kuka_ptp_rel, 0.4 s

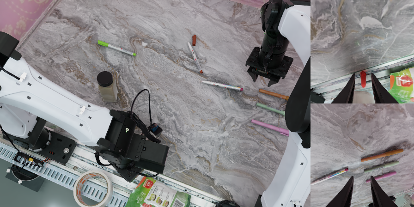R joints 16 122 100 -71 10 27, 386 -223 69, -2 -19 -98, -18 -96 19, 36. L joints -83 96 52 -45 0 -60, 28 45 13, 0 0 -100, -38 -92 0, 33. Camera -84 -78 703, 40 16 -90, 38 -93 0

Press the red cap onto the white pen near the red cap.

R: PTP_REL {A1 3.35, A2 0.40, A3 1.35, A4 -0.51, A5 -2.66, A6 -29.44}
R: GRIP(36.3)
L: PTP_REL {A1 0.25, A2 0.10, A3 0.16, A4 -0.19, A5 0.19, A6 0.50}
L: GRIP(0.0)
